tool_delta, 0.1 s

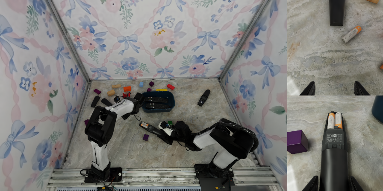R 91 860 345, -75 54 39, 48 3 88, 39. L -163 824 491, -52 77 38, 61 1 80, 56. Camera 882, -2 80 61, 100 2 0

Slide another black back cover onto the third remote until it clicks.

R529486502522505489461 L544506515497523498501
